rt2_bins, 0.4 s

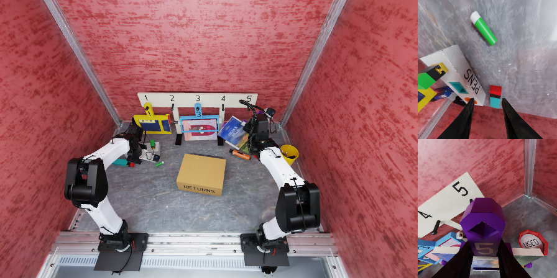R 478 -284 274, 92 -13 -37, -30 -85 -44, 34. L 390 315 84, 27 18 -94, -95 19 -24, 48. Camera -125 -63 881, 63 0 -77, 1 -100 0

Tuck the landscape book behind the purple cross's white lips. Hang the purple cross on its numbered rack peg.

0 146 138 120 38 79 174 255 142 164 116 139 146 147 125
